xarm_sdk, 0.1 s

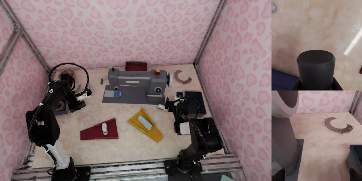R 381 -324 93, 94 -9 -33, -9 -100 2, 92. L 374 288 99, 8 -9 -99, -89 -45 -3, 39. Camera -137 -36 998, 55 -4 -83, -7 -100 0
right.set_servo_cartesian([381.1, -323.6, 92.6, 177.1, -70.9, -2.6])
right.set_gripper_position(850)
left.set_servo_cartesian([373.8, 288.2, 99.3, -178.4, -6.4, -63.5])
left.set_gripper_position(364)

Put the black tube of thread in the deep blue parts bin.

right.set_servo_cartesian([381.2, -323.6, 92.9, 177.1, -71.0, -2.6])
left.set_servo_cartesian([389.6, 318.4, 136.1, -176.3, -7.7, -48.7])
left.set_gripper_position(0)
